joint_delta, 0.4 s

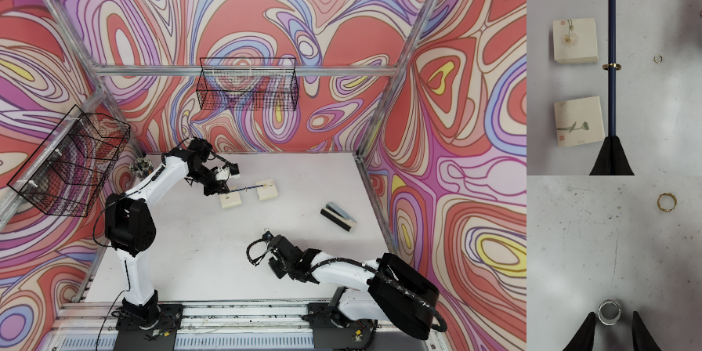R joints 53 73 23 -11 7 11, 180 -108 19, 40 31 -86, 64 -77 2, 35. L joints -20 116 104 -63 29 58, 397 81 157, 7 -53 -84, -99 -16 2, 5. Camera -120 -60 878, 63 0 -77, -1 -100 0

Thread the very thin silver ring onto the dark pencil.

R504520495535502509499 L500500500500500500495
